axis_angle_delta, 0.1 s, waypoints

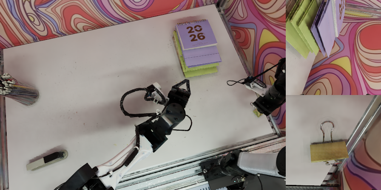R 181 -519 81, -18 -27 -95, 38 -91 18, 66. L 317 -200 157, 69 -67 -27, 28 -9 95, 57. Camera 142 4 790, 28 -7 -96, -25 -97 0

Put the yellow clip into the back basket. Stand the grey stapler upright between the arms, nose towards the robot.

right position: 0.1 0.0 0.0; rotation: 0.37 0.34 -0.86 0.2; gripper: 6.6
left position: -0.7 5.3 -2.0; rotation: 0.67 0.68 0.29 9.5; gripper: 6.7
